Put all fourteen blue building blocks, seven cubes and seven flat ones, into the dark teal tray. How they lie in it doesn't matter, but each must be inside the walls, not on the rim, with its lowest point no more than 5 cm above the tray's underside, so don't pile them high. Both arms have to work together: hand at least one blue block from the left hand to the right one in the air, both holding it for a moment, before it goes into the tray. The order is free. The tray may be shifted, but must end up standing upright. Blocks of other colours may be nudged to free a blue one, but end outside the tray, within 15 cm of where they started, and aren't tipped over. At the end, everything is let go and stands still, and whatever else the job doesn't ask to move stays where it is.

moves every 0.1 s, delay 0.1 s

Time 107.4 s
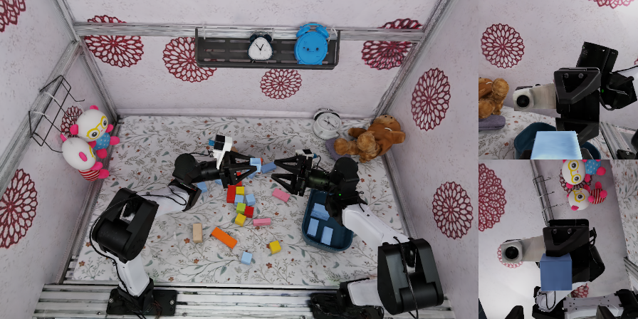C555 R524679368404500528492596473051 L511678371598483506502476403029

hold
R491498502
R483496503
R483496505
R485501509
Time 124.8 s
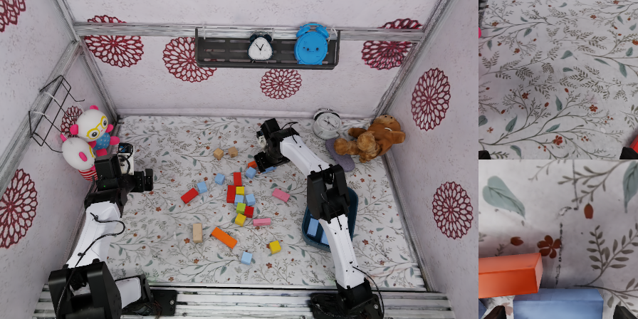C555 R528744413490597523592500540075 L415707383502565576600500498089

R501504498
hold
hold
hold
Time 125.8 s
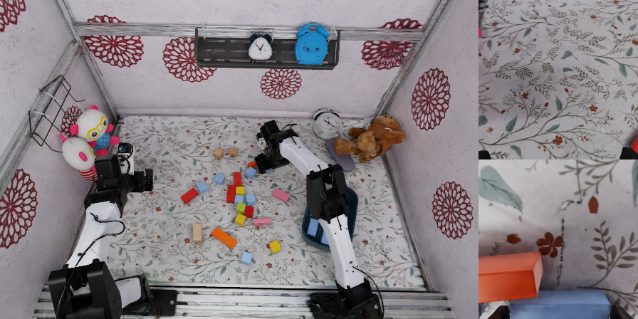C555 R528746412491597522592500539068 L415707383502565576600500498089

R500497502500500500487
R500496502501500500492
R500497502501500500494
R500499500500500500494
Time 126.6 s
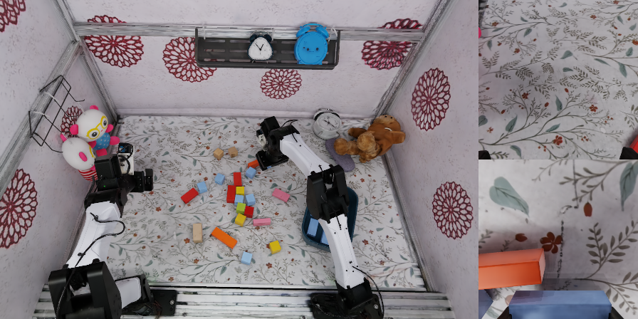C555 R527739413490597523591500540059 L415707383502565576600500498089

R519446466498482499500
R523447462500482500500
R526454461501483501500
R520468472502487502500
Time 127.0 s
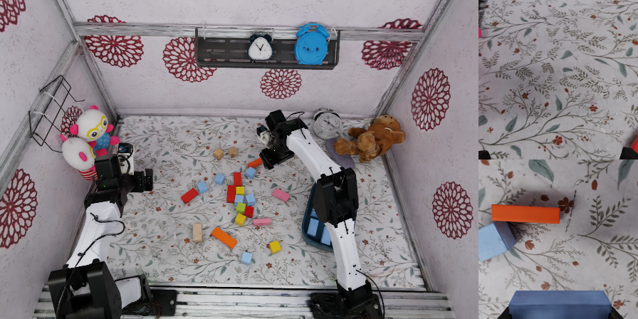C555 R531726404488598518584500554059 L415707383502565576600500498089

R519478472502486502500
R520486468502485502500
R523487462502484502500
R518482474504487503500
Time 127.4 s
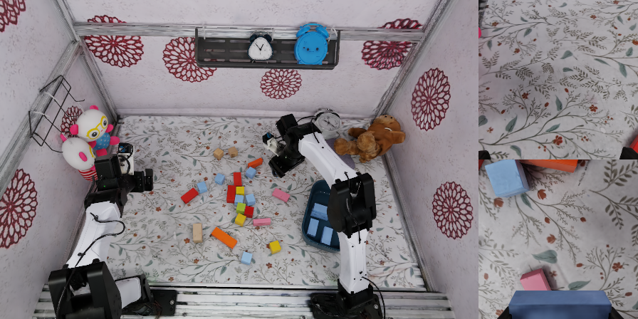C555 R537723393487598513577502564059 L415707383502565576600500498089

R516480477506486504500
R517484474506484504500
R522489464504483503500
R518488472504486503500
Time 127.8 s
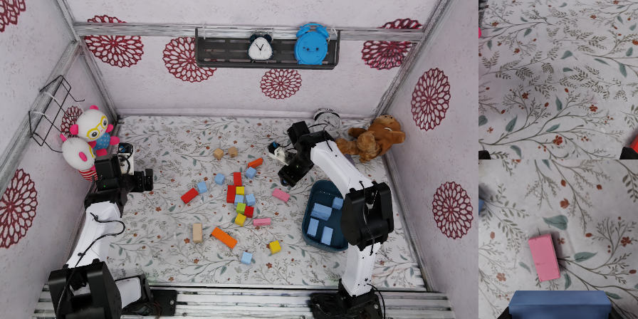C555 R544721381484598511567503575059 L415707383502565576600500498089

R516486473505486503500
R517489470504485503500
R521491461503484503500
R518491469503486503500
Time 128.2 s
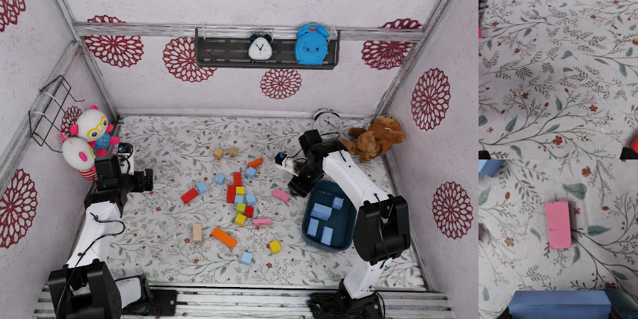C555 R550719372481598511557502582059 L415707383502565576600500498089

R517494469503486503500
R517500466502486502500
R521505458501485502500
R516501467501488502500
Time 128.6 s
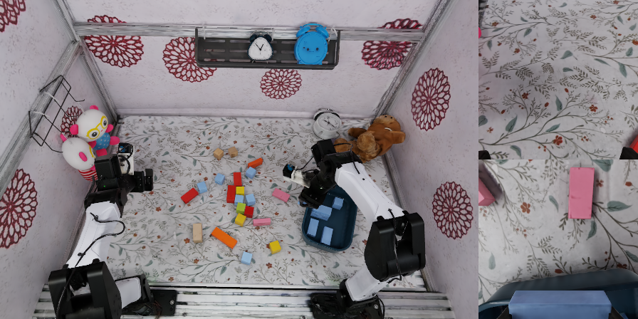C555 R555719364480597510548501588059 L415707383502565576600500498089

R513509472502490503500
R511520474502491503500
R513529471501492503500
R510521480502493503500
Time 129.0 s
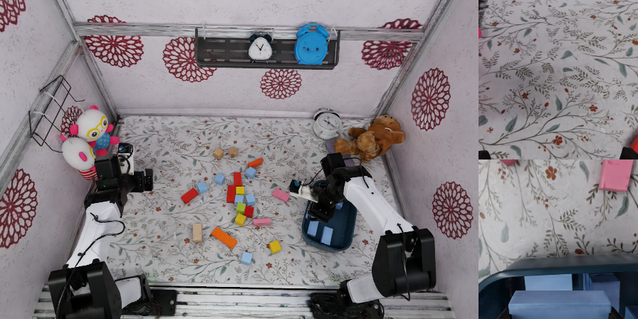C555 R561726352479598505540504592059 L415707383502565576600500498089

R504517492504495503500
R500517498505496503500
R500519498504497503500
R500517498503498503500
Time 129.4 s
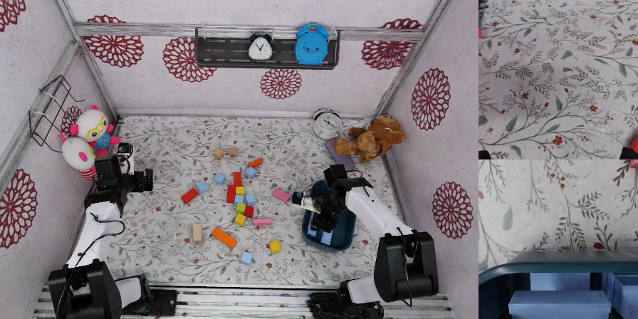C555 R562733350479598506537503593059 L415707383502565576600500498089

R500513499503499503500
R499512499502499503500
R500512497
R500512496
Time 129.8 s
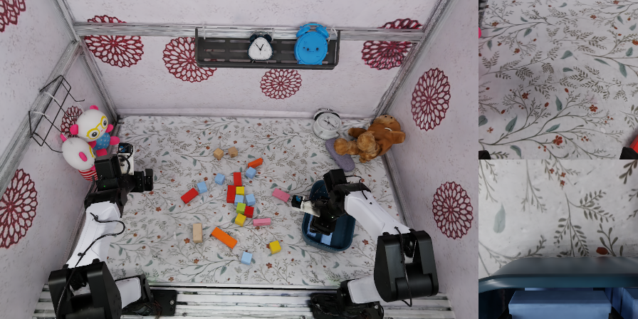C555 R562736350478597508536500593059 L415707383502565576600500498089

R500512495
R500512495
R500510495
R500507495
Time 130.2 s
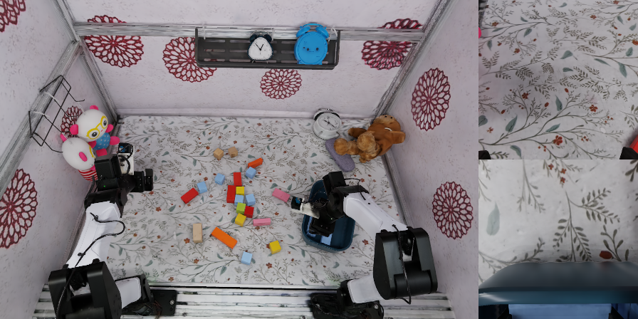C555 R562739350478597508536500593059 L415707383502565576600500498089

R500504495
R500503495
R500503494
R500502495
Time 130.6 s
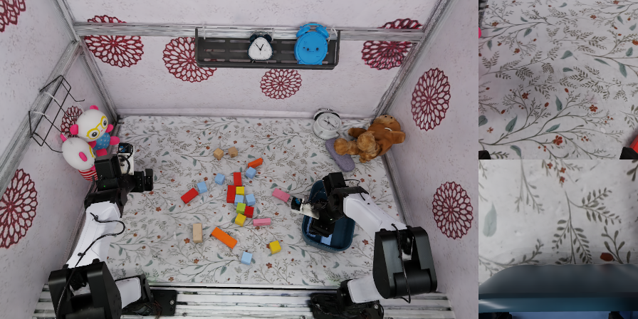C555 R562740350477597508536500593059 L415707383502565576600500498089

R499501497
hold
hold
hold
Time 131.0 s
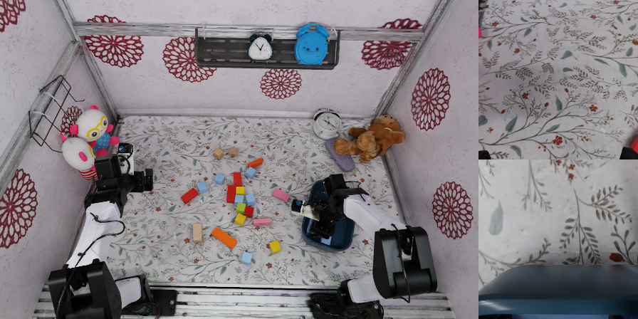C555 R562740349476597507535502594059 L415707383502565576600500498089

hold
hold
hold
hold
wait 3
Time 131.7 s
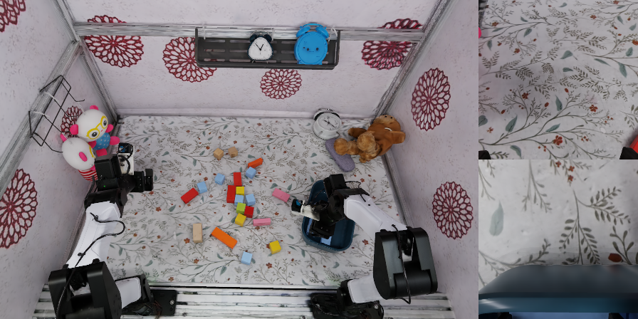C555 R562740349476597508535501594059 L415707383502565576600500498089

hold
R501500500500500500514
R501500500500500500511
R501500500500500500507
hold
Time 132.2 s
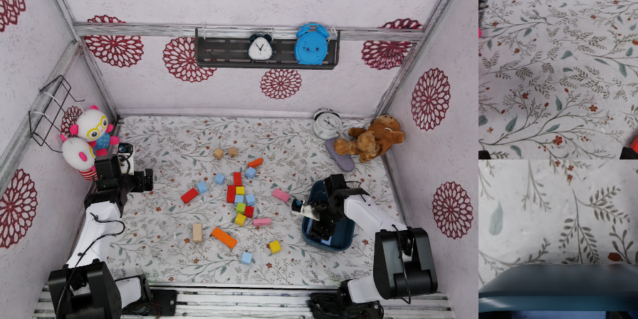C555 R562740349476597508535501594070 L415707383502565576600500498089

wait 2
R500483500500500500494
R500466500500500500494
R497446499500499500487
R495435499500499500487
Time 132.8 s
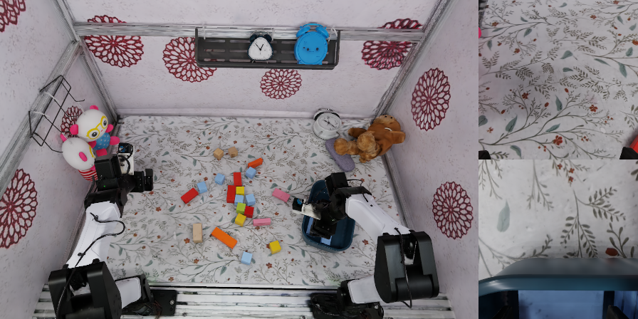C555 R562735349476597509535500594063 L415707383502565576600500498089

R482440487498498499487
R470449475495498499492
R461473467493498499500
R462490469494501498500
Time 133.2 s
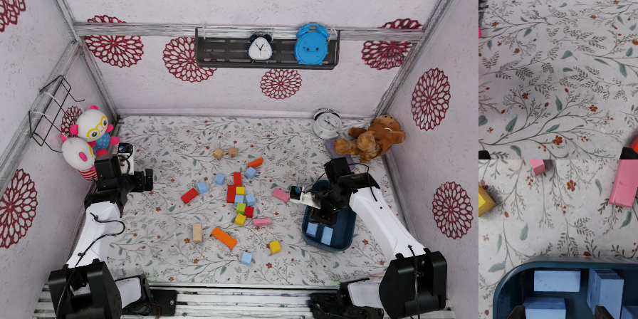C555 R555716349474596512530497595048 L415707383502565576600500498089

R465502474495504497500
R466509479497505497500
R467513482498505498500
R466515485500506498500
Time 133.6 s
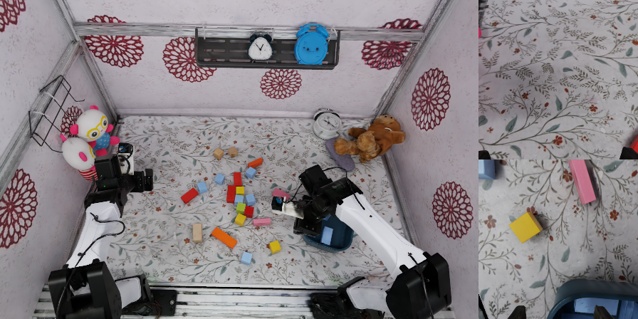C555 R542716339475597505526502596048 L415707383502565576600500498089

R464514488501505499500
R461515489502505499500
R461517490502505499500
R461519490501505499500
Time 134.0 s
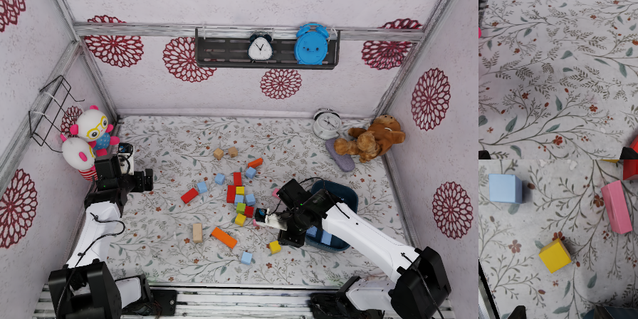C555 R530720332475597504525502597048 L415707383502565576600500498089

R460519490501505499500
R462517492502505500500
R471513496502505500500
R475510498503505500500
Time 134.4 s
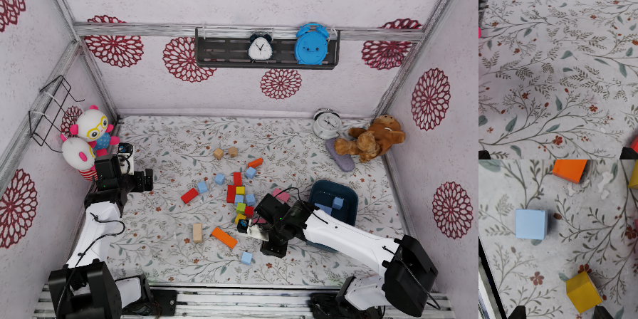C555 R519725327476597503524503597048 L415707383502565576600500498089

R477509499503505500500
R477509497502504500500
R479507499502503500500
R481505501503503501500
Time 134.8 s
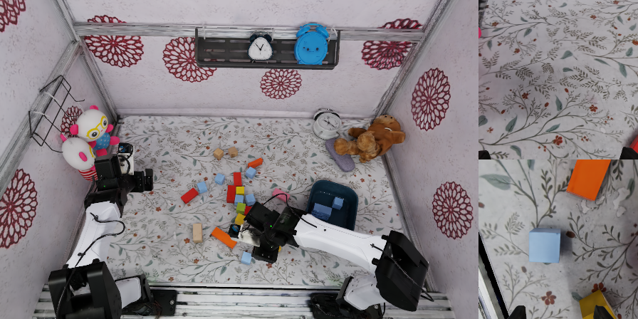C555 R514728324477597504526503596048 L415707383502565576600500498089

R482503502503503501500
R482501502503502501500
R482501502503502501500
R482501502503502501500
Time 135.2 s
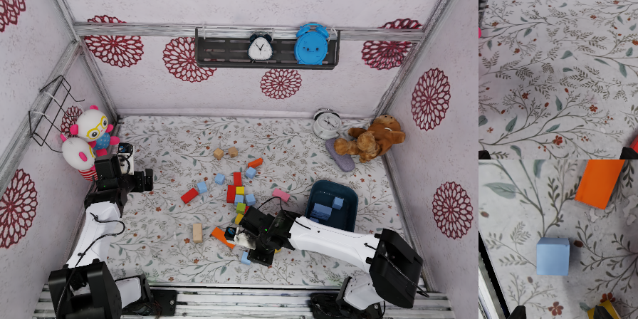C555 R511730323477597504527503596048 L415707383502565576600500498089

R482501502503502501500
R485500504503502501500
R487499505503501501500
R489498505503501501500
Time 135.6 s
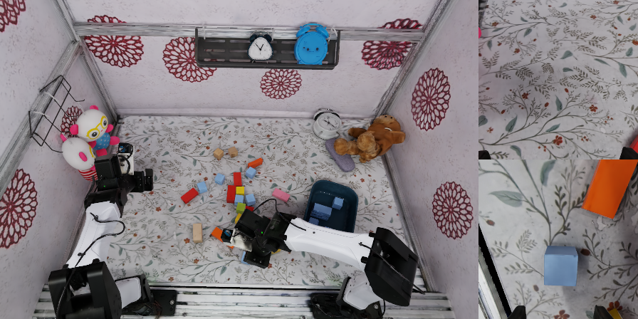C555 R509731322477597503527503596048 L415707383502565576600500498089

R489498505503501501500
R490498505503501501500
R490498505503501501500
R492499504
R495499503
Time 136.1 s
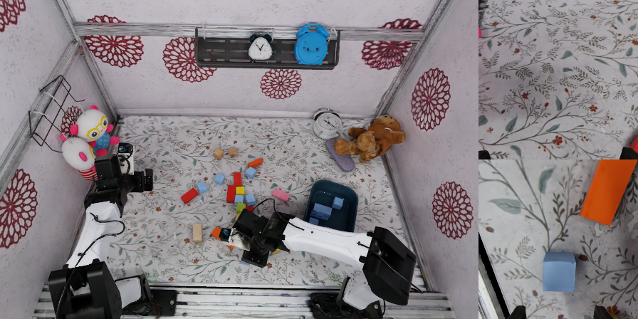C555 R507730323477597505528502596048 L415707383502565576600500498089

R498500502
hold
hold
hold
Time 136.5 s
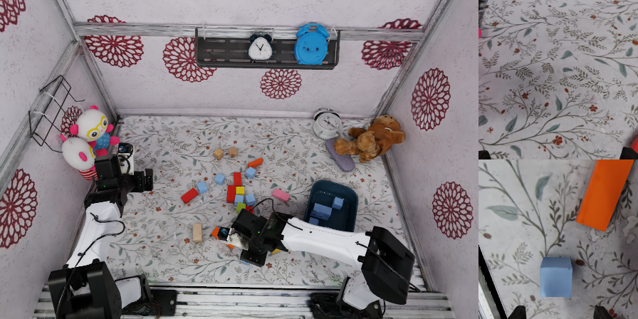C555 R506730324476597507528500596048 L415707383502565576600500498089

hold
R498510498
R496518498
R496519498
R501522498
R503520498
